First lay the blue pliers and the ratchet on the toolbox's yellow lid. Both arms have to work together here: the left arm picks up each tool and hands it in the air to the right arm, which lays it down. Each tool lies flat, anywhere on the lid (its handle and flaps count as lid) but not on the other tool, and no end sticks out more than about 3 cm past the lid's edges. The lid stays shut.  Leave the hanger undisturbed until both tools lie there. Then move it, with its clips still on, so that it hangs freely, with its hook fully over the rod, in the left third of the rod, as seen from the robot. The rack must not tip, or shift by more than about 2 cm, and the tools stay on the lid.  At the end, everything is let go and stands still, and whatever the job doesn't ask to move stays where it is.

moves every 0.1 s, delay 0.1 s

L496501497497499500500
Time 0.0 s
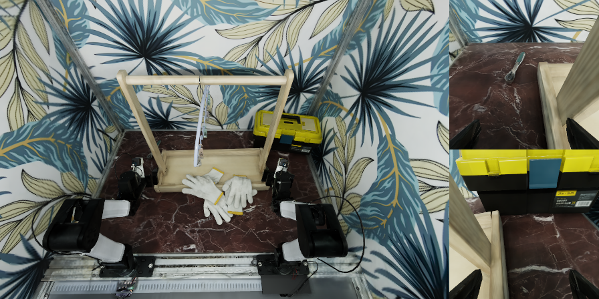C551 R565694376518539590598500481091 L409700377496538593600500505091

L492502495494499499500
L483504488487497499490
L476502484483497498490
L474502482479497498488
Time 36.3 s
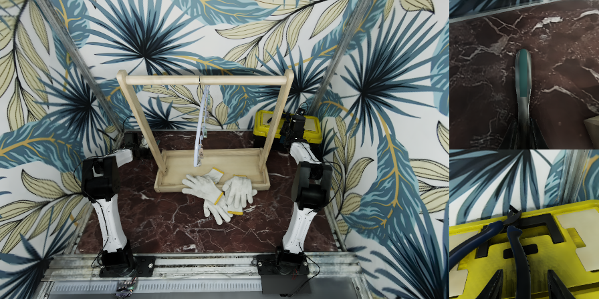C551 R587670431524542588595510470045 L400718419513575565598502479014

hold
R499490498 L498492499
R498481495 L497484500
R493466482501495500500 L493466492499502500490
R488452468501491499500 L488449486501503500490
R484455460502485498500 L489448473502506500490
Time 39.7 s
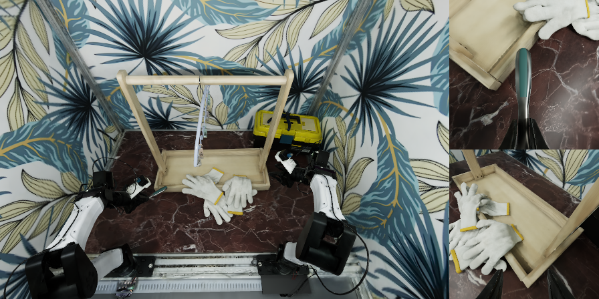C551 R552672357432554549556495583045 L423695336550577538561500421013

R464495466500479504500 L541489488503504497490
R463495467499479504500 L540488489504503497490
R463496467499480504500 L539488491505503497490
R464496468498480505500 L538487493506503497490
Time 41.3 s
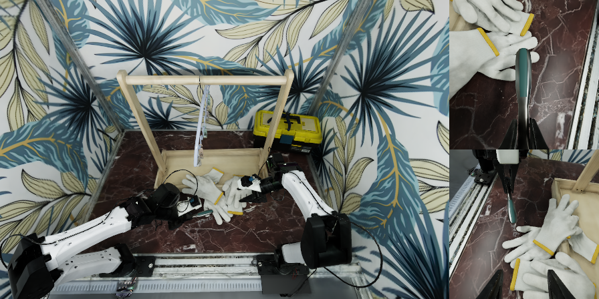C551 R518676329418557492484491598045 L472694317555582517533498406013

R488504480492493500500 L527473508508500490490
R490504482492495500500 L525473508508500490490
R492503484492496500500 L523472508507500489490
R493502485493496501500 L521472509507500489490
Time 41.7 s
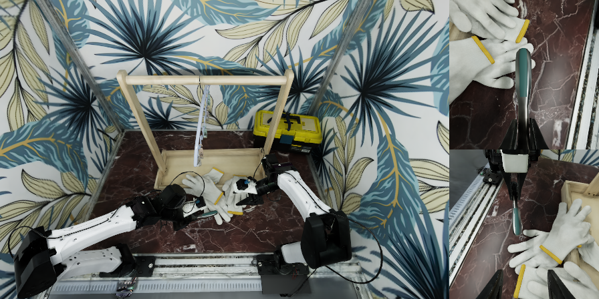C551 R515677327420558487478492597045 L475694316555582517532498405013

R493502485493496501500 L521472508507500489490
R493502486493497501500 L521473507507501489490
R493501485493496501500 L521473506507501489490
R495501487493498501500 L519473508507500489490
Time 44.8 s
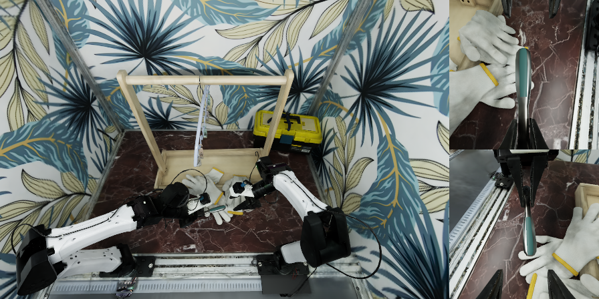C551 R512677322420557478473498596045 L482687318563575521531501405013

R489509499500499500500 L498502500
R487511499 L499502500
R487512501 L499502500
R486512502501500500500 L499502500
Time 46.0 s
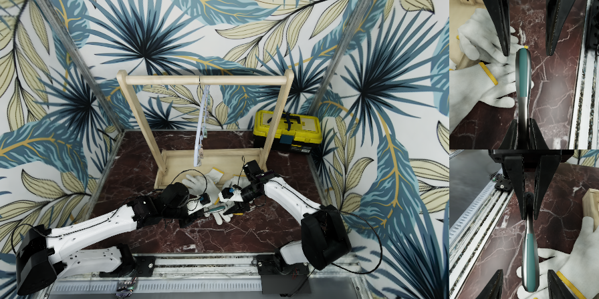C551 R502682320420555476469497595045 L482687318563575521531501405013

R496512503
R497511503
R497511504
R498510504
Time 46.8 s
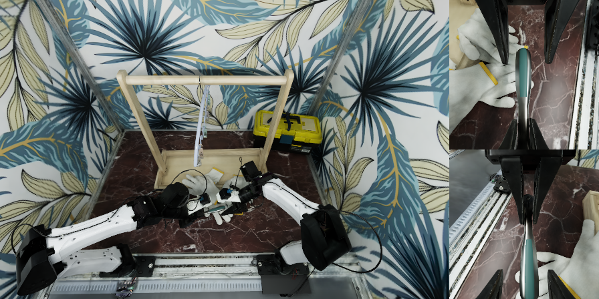C551 R500683319420555476469497595045 L482687318563575521531501405013

R501509503
R501506502500500498460
R501503502500500499460
R501501501500500500474
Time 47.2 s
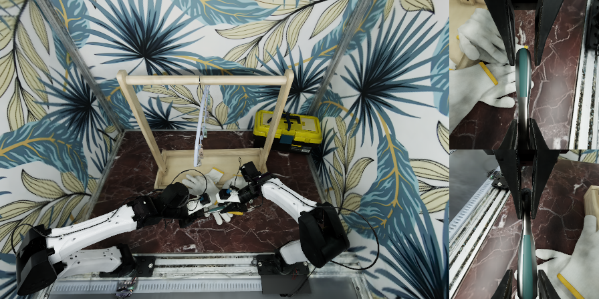C551 R500685320421556476470498595021 L482688318563575521530501405013

R501500500500500500479
R501500500500500500479
R501500500500500500479
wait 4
L500499501501500500537
L500499501501500500537
L500500501500500500527
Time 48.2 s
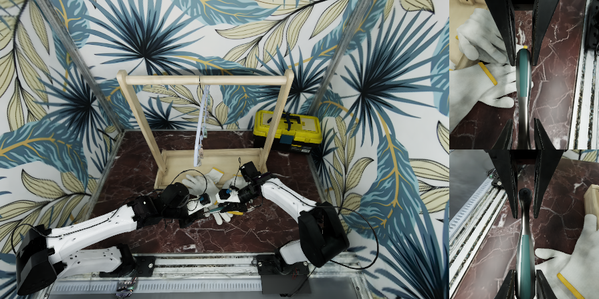C551 R501686320422558476470499595021 L482687318563575521531501405048

R498497499
R498496499
R498496500 L499501498
R498496500 L499501498
R500496501 L496497498
R502496501 L492494496
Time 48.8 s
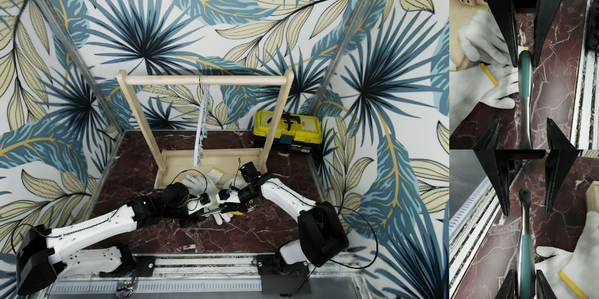C551 R501686320422558476470498595021 L482687318563575521531501405049

R506496502 L486487494
R511496502 L481481493
R512496502 L483482494
R511495502 L488486495
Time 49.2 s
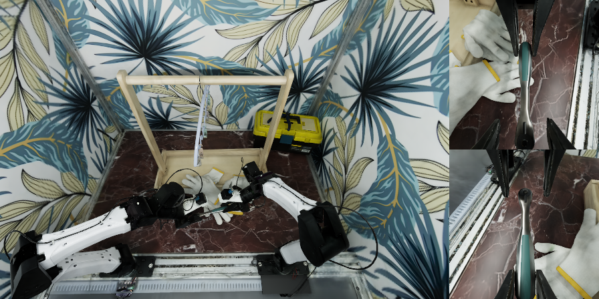C551 R504687321422559478471498596021 L478683317563574523532502405049

R516493503499499502490 L489489494
R523491506499501502490 L487488493
R532486508500507503490 L488480495500499500500
R536483507499512503490 L490475497501497498500
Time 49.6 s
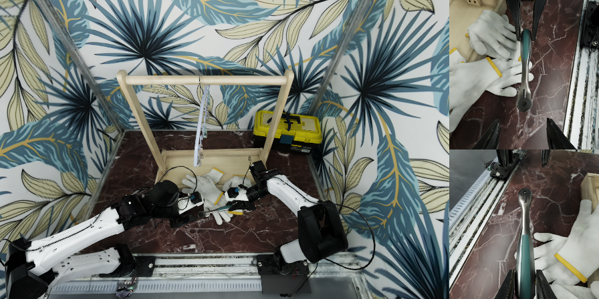C551 R514687325421559482477498597021 L474678316563574523532502405049

R533482503499512503490 L493477499501496498500
R533479500499514503490 L494477502502494498500
R534480499498515503490 L495475504502491498500
R530483498497514503490 L496476505502491498500
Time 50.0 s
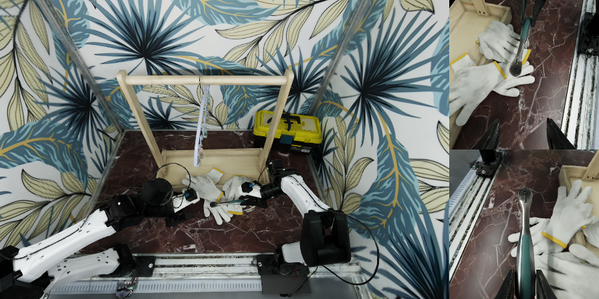C551 R524683328419559497492495600021 L473672317564572527536504407049

R530483498497515503490 L496473505502490497500
R531482498497516503490 L496473505502489497500
R528482498497514503490 L496476505502490498500
R530481500498515503490 L496474506502490497500
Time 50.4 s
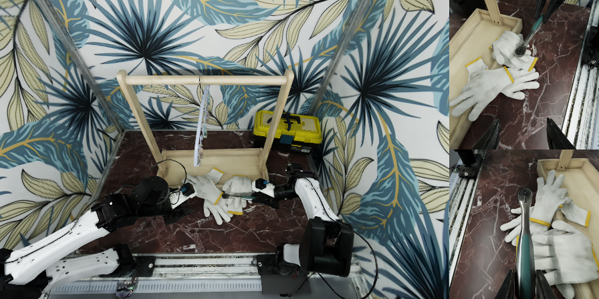C551 R537679330420559513514497599021 L473663318564568535544505410049

R531480502499516503490 L495473507502489497500
R528479502499514503490 L496476506502489497500
R530478503500515503490 L496474506503489497500
R531478504500516503490 L495474506503488497500
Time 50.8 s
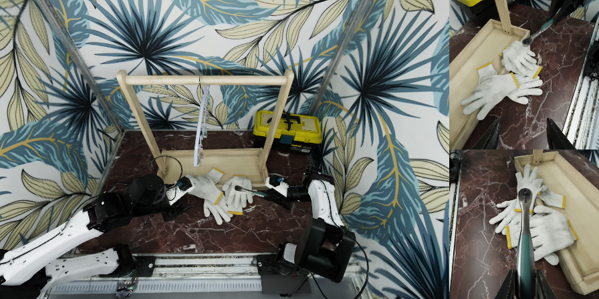C551 R548676333424559528532496595021 L473655319564564543552506415049

R527480503499515503490 L495475507502489497500
R528480506499516503490 L495473508503488497500
R529480508499517504490 L495474509503488497500
R525482508498515504490 L496479507502489498500
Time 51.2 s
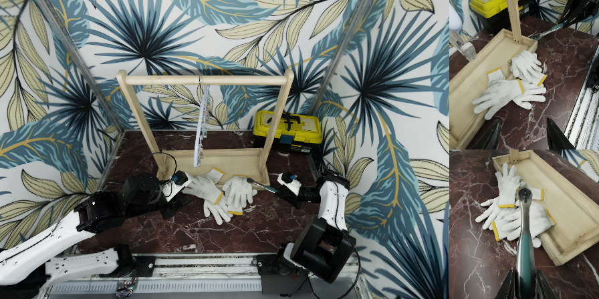C551 R557672335430559540546494589021 L472647320563560550558507419049

R527482512498518505490 L496478508502488498500
R528482515497520506490 L496475509502487497500
R523484514498517505490 L496479508502489498500
R527483520499519504490 L495477509503488497500
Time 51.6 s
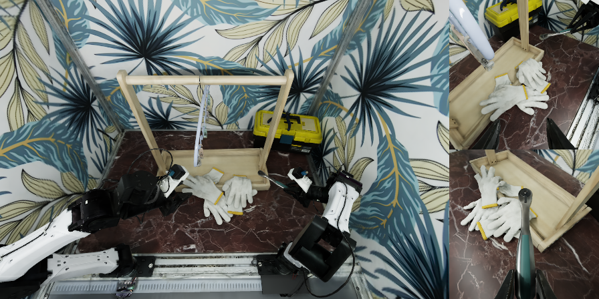C551 R567669339439559553563496578021 L472638322560555558567506426049

R530483525500521504490 L494475509503487498500
R526485522501519504490 L496480508502489498500
R528483527501521503490 L496477510503488497500
R529482531502523503490 L494477510503487498500
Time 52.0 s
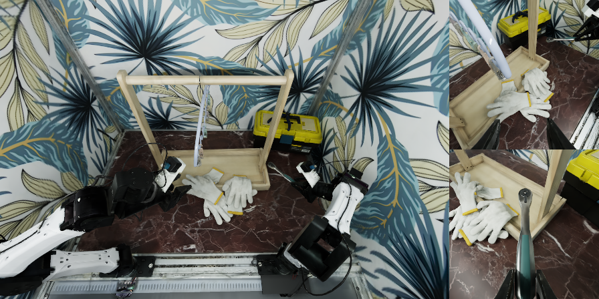C551 R573667344447559561574498567021 L472631324557551564572506431049

R524482527502519502490 L496481508502489498500
R527482531502521500490 L496478510503488498500
R528483535501523499490 L495479511503487498500
R525484531502520497490 L496482509503489499500
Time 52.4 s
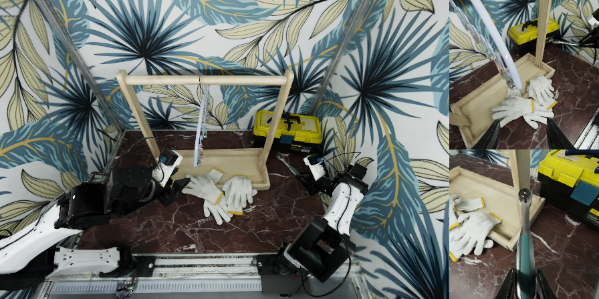C551 R579665353457558569586502552021 L472623326553547571578505438049

R527483535503522497490 L496482510503488498500
R529482539503524496490 L495481511503487498500
R525483535503521496490 L496483511503489498500
R526483540503523496490 L497483511504488498500
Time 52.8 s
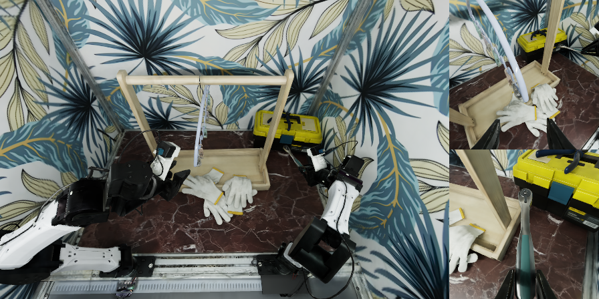C551 R583664362469559575593502537021 L472616328548542577584504446049

R529483545503526496490 L497484512504488498500
R528482544504524496490 L498485511503489499500
R530478547506525495490 L498484512504488498500
R532475550507527494490 L498485513504488499500
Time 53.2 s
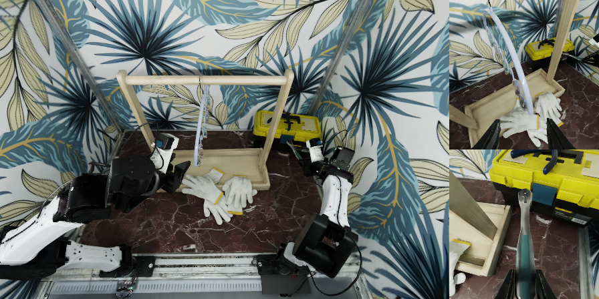C551 R586665372482563576598504520021 L472611331542538582588503453049

R529473548508525494490 L499486512504489499500
R530472550508526494490 L500487514504489499500
R532471550509528494490 L500487514504488499500
R530470547509526493490 L500488513504489499500
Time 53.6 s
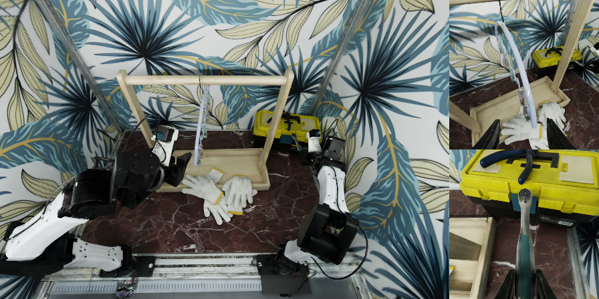C551 R590665385497565576600502502021 L473606334535534587592503461049

R530469548510527493490 L501489515504488498500
R531468549510528493490 L501490517504488498500
R530467546510527494490 L501490516504489498500
R530468547511527494490 L504491518505488498500
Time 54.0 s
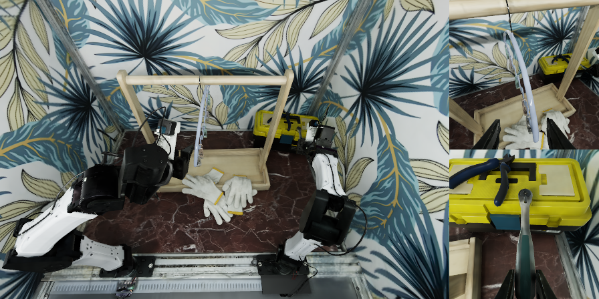C551 R594665400514566574598499482021 L475603338528530591595503470049

R530469546510528494490 L503491521506487497500
R528470542510527494490 L503492521505488497500
R526478536509524495490 L504493521505489497500
R525484528508521495490 L505493520505490497500
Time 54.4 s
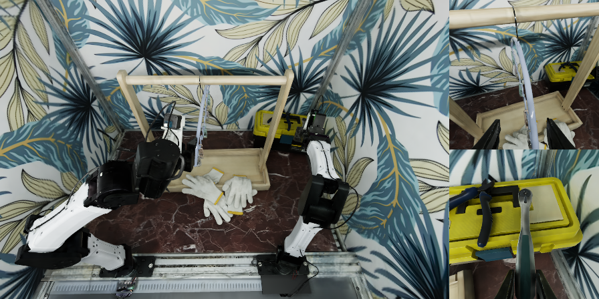C551 R597664412528564571594497465021 L477602344520526595598502479049

R524487524508518495490 L505495518505490498500
R522486522508515495490 L504496517505491499500
R518482517508513495490 L503497513504493500500
R515479515509511495490 L502497512504493500500
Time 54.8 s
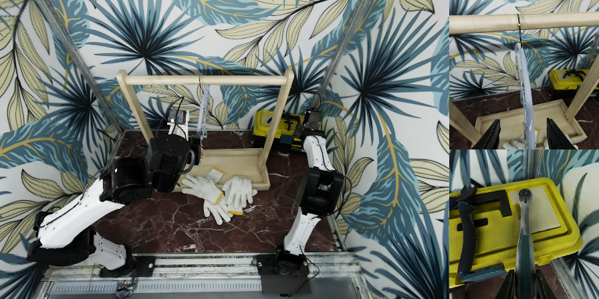C551 R601667416534566568591496458021 L479601348515522596599500484049

R514479513510509495490 L502498511503494500500
R514482513509508495490 L503500512503494501500
R514484514509508495490 L504501513503494501500
R514485514509508495490 L503500511503495501500
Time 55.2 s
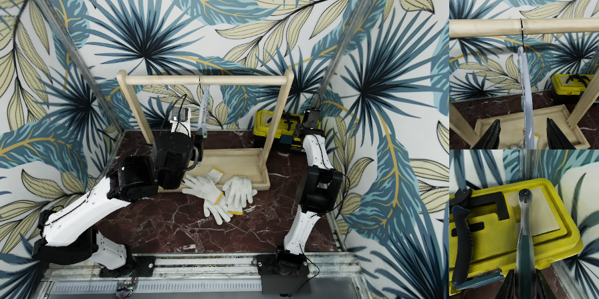C551 R601668417535565567590496457021 L479601350512520597599500488049

R514486514509507495490 L503501511502495501500
R514487513508507496490 L503503510502495501500
R513487512508507496490 L503504509501496502500
R513487510508507496490 L502503506501496502500
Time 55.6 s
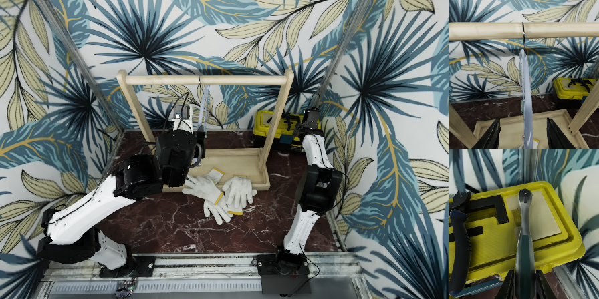C551 R602668419536564568590496456021 L480600352510518598600498490049

R512486509507507496490 L501503505501497502500
R512486508507507496490 L501503504501497502500
R512486508507507496490 L501503504500497502500
R512486508507507496490 L501504504500498503500
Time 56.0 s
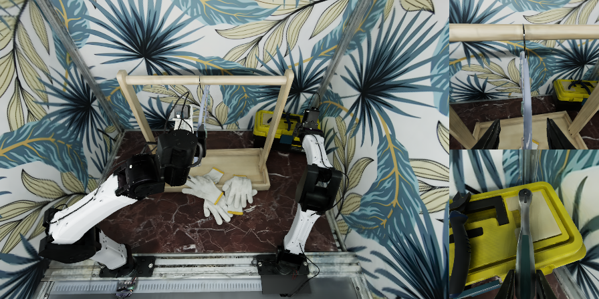C551 R602668419536564568590496456021 L480600352509517598600498492049

R511486508507506496490 L501504503500498503500
R509485506506505497490 L500502502
R506485505505503497490
R503486504505501498490
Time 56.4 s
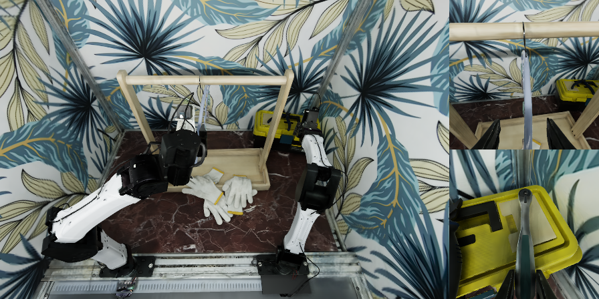C551 R605667421541561568587496451021 L480601353507517598600500493049

R501490503503500499490
R499496501
R499498499
R498499499
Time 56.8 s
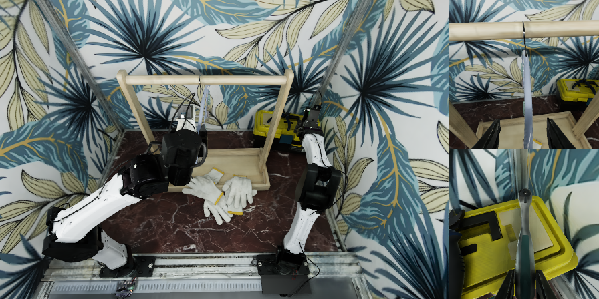C551 R605665422542558569587496450021 L481601353506518598600501493049

R498499499
hold
hold
hold
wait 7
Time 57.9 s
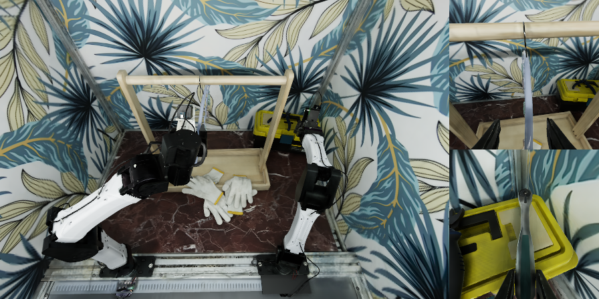C551 R605665421542559569587496451021 L480601353506517598600501493049

R499498500
R500498500
R500498500
R500498500
R500499500 L501502502
R500500500 L501503504
R500503500 L503507508
R500506499 L506510512
R500509500 L508513515
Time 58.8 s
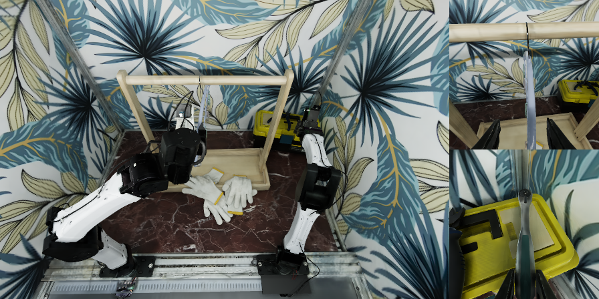C551 R605666421542559569587496451021 L479601355505517598600501495049

R500512500 L509514515
R500510499 L509511511
R500510499 L509509509500503499494
R500509500 L509508509500503499494
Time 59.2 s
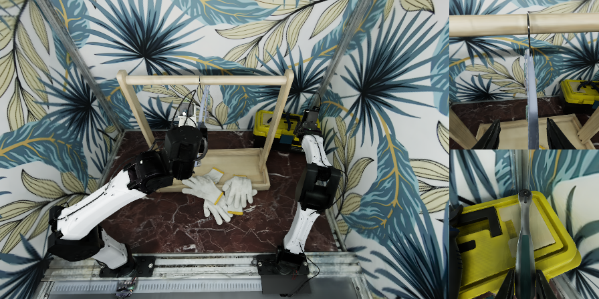C551 R605668421542559569587496451021 L480604360505518598600501495045

R500509500 L508508510
R500508500 L508508508
R500508500 L508508508
R500508499 L508509508
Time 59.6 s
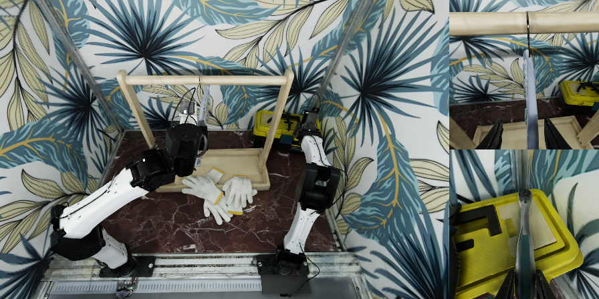C551 R605669421542559569587496451021 L481605362505517598600500495043

R500508499 L507509507
R500508499 L507509506
R500507499 L507508505
R500506500 L506506503
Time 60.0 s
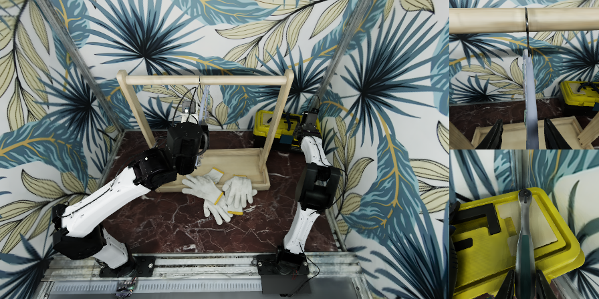C551 R605670421542559569587496451021 L481606364505518598600500495043

R500506499 L506506502
R500506499 L506506501
R500506499 L505506501
R500506499 L506506501
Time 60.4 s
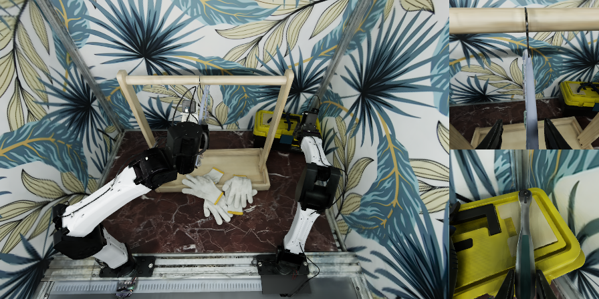C551 R605670422542558570587496451021 L481606364506517598600500494043

R500505499 L505505501
R500505498499501500525 L503502501
R500504498499501500525
R500504497499501500521
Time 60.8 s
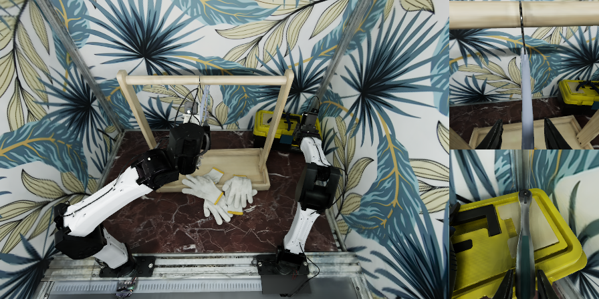C551 R605670422542557571587497451045 L482607364507518598600500493043

R500505497
R501507497
R501506498
R501506498
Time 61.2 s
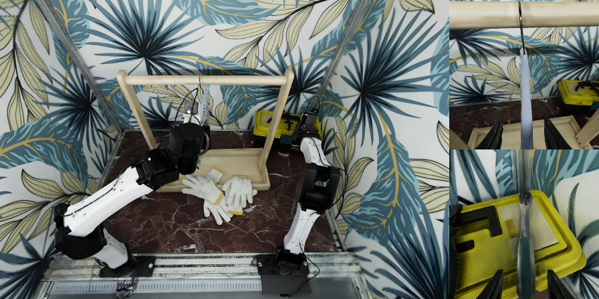C551 R605669422542557571587497451045 L482607364507518598600500493043

R500506498
R500506498
R500506499
R500505499
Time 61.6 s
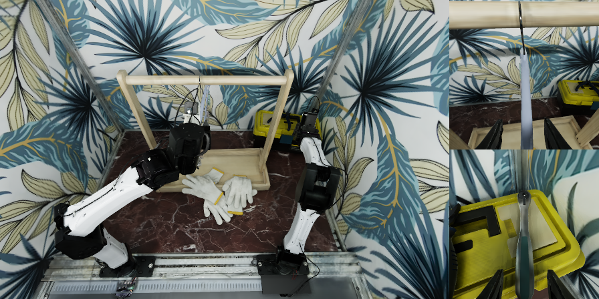C551 R605670421543557570587497450045 L482607364507518598600500493043

R500505499
R500504500
R500503500
R500502501
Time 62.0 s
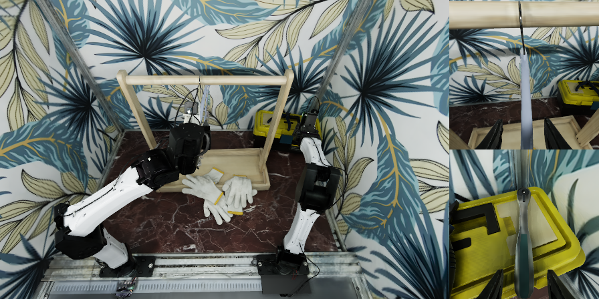C551 R605670421543558570587496450045 L482607364507518598600500493043

hold
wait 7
L499500500500500500460
L499500500500500500460
L499500500500500500478
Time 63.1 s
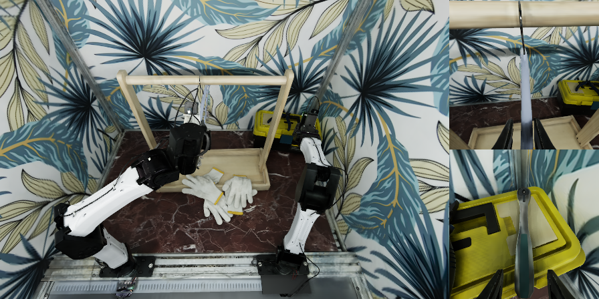C551 R605670421542558570587496450045 L482607364507518598600501493011

L499500499500500500490
L499500499500499500490
L499500499500499500490
R500498500 L499499499
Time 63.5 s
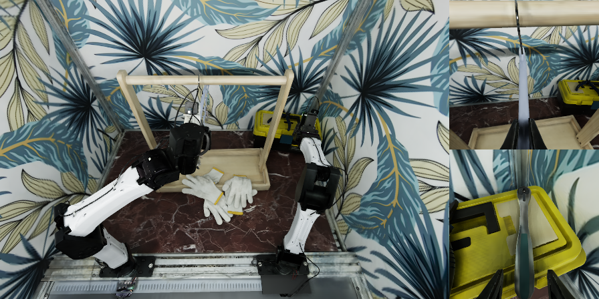C551 R605671421542558569587496450045 L482607364507518598600501493011

R499495499 L498498499
R499491498 L496495500
R498486497 L494493500
R498482496 L493491499
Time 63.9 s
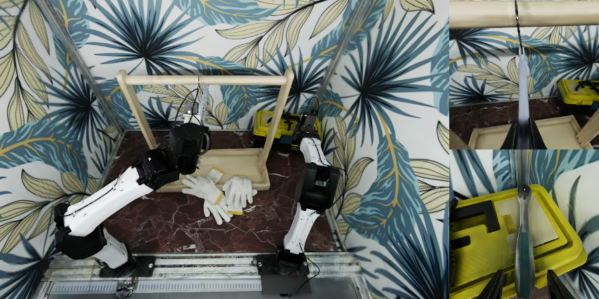C551 R604671421542559569587496450045 L482607364507518598600501493011

R498477495 L491489499
R497474494 L484489500
R497471493 L477488500
R497469491 L469489500
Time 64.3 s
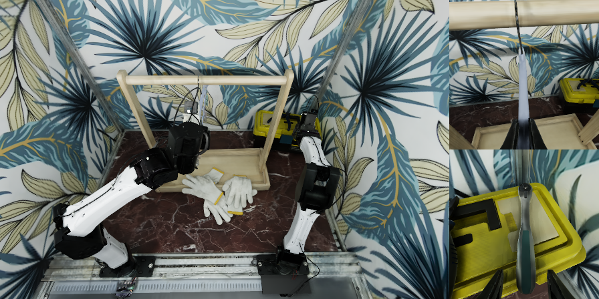C551 R604671420542561568587495451045 L481607364507519598600503492011

R496465489503500499500 L462489500501499497490
R495462487504500499506 L461489499501499497490
R495459487505500499506 L464489498502499497490
R494461486506500498511 L468490498502500497490
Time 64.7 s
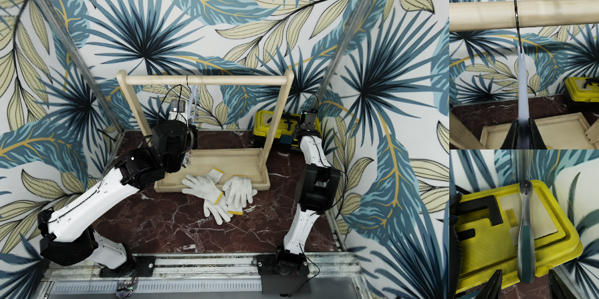C551 R602667418541561567587495451052 L469607365506520598600503493011

R494466485505501498508 L470490497502500497490
R493472483504501499511 L470488498502500496490
R493479481503501499507 L470488498503501497490
R493483480502501500511 L469489497503501497490
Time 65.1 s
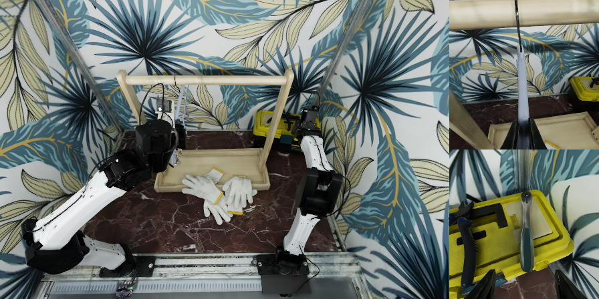C551 R600662416542559569587496451064 L462607365506521598600503494011

R494483480502501499508 L469488497503501497490
R496482485 L479487497503501497490
R496482486503500499507 L483488497503502497490
R496483486503500499507 L485489497503502497490
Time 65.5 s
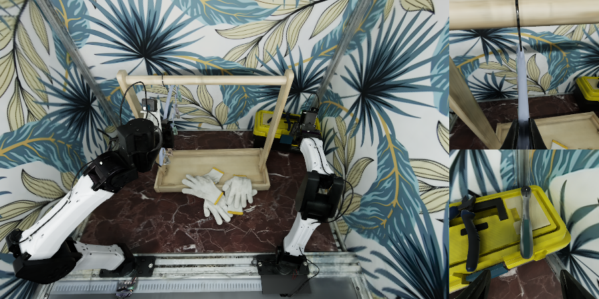C551 R598662412542560568587495451075 L454607365505521598600502494011

R496484486 L483489497503501497490
R497483488 L486488497503500497490
R496482488503501499507 L489490497503500497490
R496483487503501499507 L489492497504500497490
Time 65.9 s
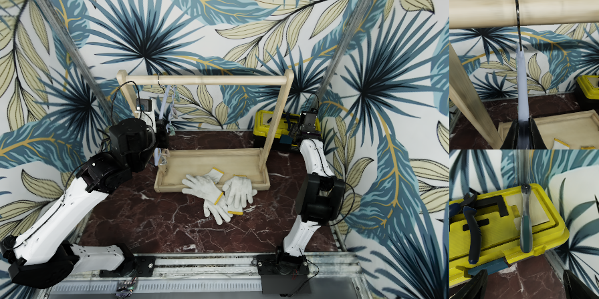C551 R598661410542560568587495451081 L451607364506522597600502493011

R495484486 L488494497504500497490
R496483485 L490495498504500497490
R496483485 L493494498503500497490
R497484486503501500505 L495494498503500497490
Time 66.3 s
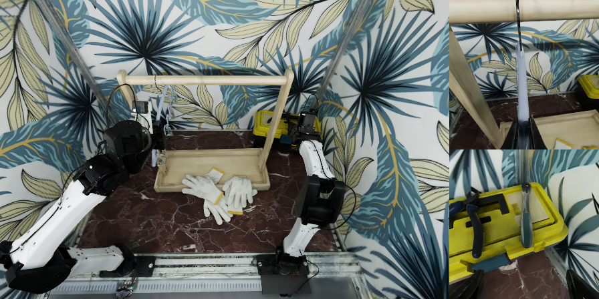C551 R596660408542560568587495451085 L449608364506521598600502493011

R497486488502501500505 L494494498503500498490
R499487490 L494494498503500498490
R499488491 L494494497
R500487492 L495494497
